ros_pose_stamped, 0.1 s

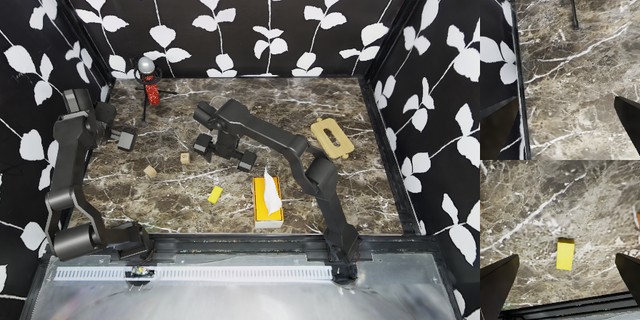R 242 53 118, -7 15 -99, -35 -93 -12, 86. L 323 409 181, 54 18 -82, -17 -93 -31, 86. Camera -152 -13 859, 49 1 -87, 0 -100 -1
right_pose: {position: {x: 0.2423, y: 0.0528, z: 0.1183}, orientation: {x: -0.981, y: 0.177, z: 0.049, w: 0.068}}
right_gripper: {position: 0.0860}
left_pose: {position: {x: 0.3230, y: 0.4087, z: 0.1811}, orientation: {x: -0.946, y: 0.127, z: -0.268, w: 0.130}}
left_gripper: {position: 0.0859}

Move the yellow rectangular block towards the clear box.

right_pose: {position: {x: 0.2092, y: 0.0746, z: 0.1008}, orientation: {x: -0.976, y: 0.198, z: 0.080, w: 0.033}}
left_pose: {position: {x: 0.3230, y: 0.4087, z: 0.1811}, orientation: {x: -0.946, y: 0.127, z: -0.267, w: 0.130}}
